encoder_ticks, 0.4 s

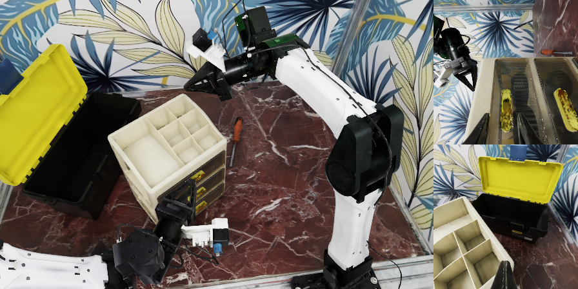R joints 19 109 109 -45 -58 -42, 396 -12 316, 6 92 -38, 100 -6 0, 0. L joints -78 79 20 60 -50 92, 195 7 209, 88 -48 0, 0 2 -100, 32. Camera -120 -7 774, 60 -8 -80, -13 -99 0
2266,3291,3291,1538,1384,1575,0,1158,2943,2275,2731,1485,3098,32

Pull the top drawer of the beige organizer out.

2265,3279,3211,1595,1374,1578,0,1158,2943,2274,2731,1485,3098,33
